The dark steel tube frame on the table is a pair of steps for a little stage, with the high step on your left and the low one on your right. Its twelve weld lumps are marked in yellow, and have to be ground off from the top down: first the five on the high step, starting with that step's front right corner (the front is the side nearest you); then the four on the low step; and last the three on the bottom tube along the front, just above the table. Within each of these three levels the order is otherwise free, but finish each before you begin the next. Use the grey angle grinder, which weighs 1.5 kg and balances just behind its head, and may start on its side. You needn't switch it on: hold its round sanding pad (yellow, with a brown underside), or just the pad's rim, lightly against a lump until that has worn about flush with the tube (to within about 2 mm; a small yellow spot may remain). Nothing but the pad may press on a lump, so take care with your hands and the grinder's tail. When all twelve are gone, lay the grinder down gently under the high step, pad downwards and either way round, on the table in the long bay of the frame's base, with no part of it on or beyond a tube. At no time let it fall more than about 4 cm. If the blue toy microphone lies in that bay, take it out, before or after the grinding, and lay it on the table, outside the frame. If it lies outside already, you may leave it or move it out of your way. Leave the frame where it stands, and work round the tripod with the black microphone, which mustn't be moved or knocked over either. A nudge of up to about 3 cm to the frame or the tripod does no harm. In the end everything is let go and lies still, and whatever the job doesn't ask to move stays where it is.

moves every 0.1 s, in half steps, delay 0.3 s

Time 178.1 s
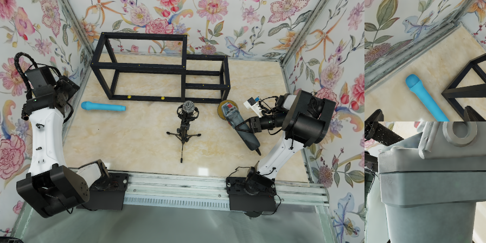C562 R561689344410543501538579547057 L386654366463564567566467568079

R481456469469502519490
R481456469469502519490
R481456469469502519490
R481456469469502519490
R481456469469502517490
R481456469469502517490
R481456469469502517490
R481456469469502517490
R500500500500500500490
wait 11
R492488483489498505490
R487476468475498508490
R484478454466494512490
R481480443458492514490
R482492438453490517490
R485506434447488518490
R487516441451490517490
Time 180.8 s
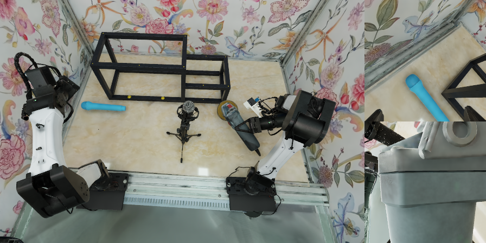C562 R561689344409542501538580546057 L386654366463564567566467568079

R490520447456490514490
R492520455465490510490
R495522460473490506490
R496520462477490505490
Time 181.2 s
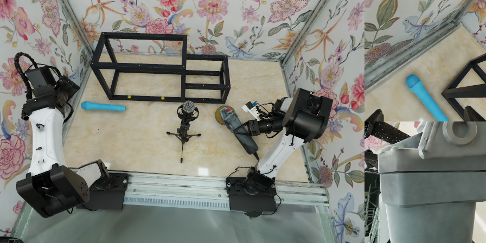C562 R559693341407537497533586538057 L386654366463564567566467568079

R497520468482490502490
R498522472486492501490
R499524476488492501490
R499522476486494501490
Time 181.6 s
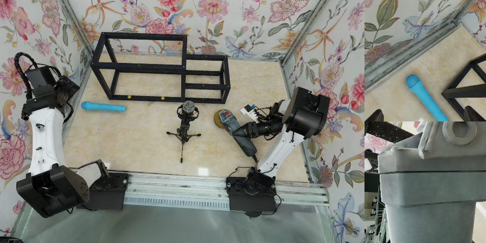C562 R559695339406534495530589533057 L386654366463564567566467568079

R499522478486494501490
R498520480488496501490
R498522482490496500490
R500520482490494500490
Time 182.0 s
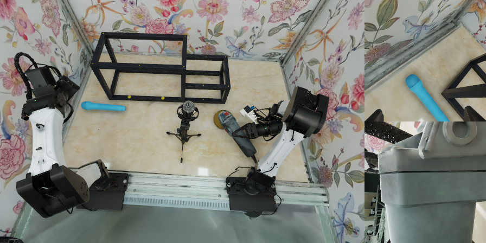C562 R559698340406534495531589533057 L386654366463564567566467568079

R500520482490494500490
R500520480492494500490
R501520479491492498490
R501520479491492498490
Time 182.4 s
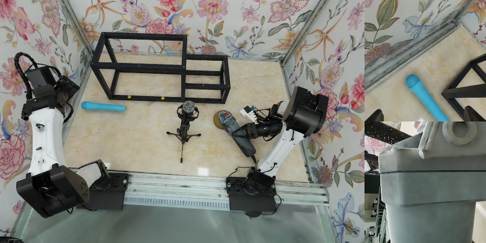C562 R559698340406533496530590532057 L386654366463564567566467568079

R501520479491492498490
R501520479491492498490
R501520479493490495490
R501520479495488495490
R501520479496488493490
